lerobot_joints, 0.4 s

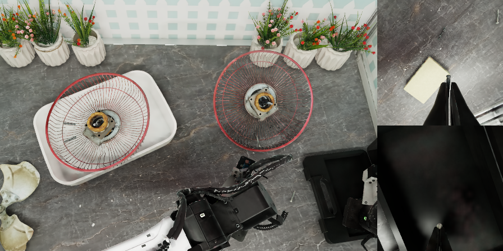R joints -31 78 32 -22 -6 -16, 239 -428 29, 38 -11 -92, -24 -97 1, 2. L joints -67 111 92 -44 -13 -31, 233 -109 139, 40 -29 -87, -51 -86 5, 3. Camera 72 1 867, 43 -3 -90, -2 -100 2
{"right_j1.pos": -31.3, "right_j2.pos": 77.7, "right_j3.pos": 32.2, "right_j4.pos": -21.6, "right_j5.pos": -6.3, "right_j6.pos": -16.0, "right_grip.pos": 2, "left_j1.pos": -66.6, "left_j2.pos": 110.8, "left_j3.pos": 92.2, "left_j4.pos": -44.2, "left_j5.pos": -13.4, "left_j6.pos": -31.0, "left_grip.pos": 4}

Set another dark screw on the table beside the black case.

{"right_j1.pos": -31.6, "right_j2.pos": 77.5, "right_j3.pos": 31.4, "right_j4.pos": -20.2, "right_j5.pos": -7.3, "right_j6.pos": -16.7, "right_grip.pos": 19, "left_j1.pos": -71.1, "left_j2.pos": 123.7, "left_j3.pos": 106.0, "left_j4.pos": -45.0, "left_j5.pos": -16.5, "left_j6.pos": -31.1, "left_grip.pos": 0}
